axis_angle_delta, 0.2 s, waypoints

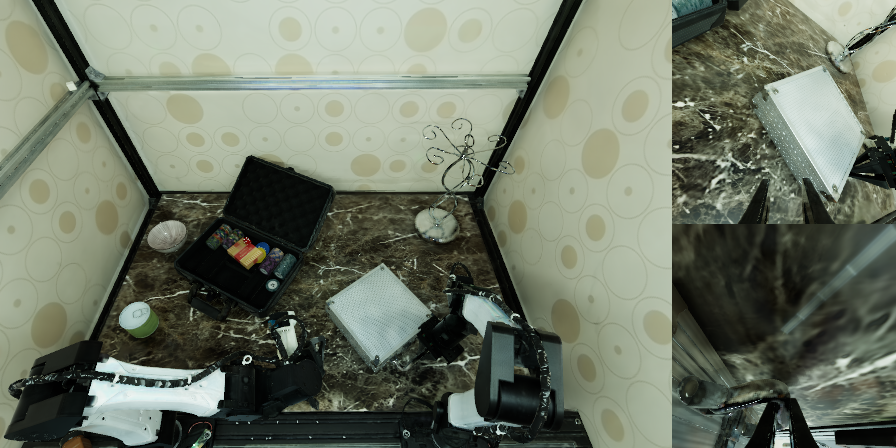R 170 -281 25, -12 37 -92, -81 -58 -13, 11. L 162 -20 132, 74 -42 -52, -5 -81 58, 24. Camera -120 -54 892, 64 -1 -77, -1 -100 1

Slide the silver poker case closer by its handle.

right position: 6.0 -1.1 1.0; rotation: 0.03 -0.99 -0.16 6.3; gripper: 0.0
left position: 0.1 0.1 0.0; rotation: -0.50 0.78 -0.36 0.2; gripper: 2.4
